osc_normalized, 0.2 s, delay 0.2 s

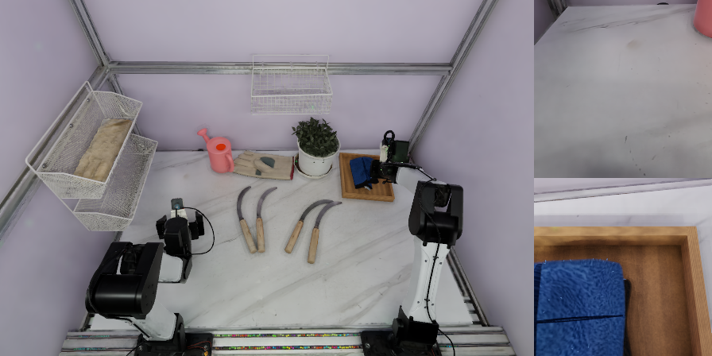R 597 -385 53, 69 -7 -72, -10 -99 0, 32. L 369 337 77, 90 24 -37, 22 -97 -11, 93. Camera -127 64 887, 63 -1 -78, -1 -100 1

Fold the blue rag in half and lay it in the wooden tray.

[-0.054, 0.021, 0.221, -0.004, -0.029, -0.009, 0.28, 0.000, 0.000, 0.000, 0.000, 0.000, 0.000, -1.00]
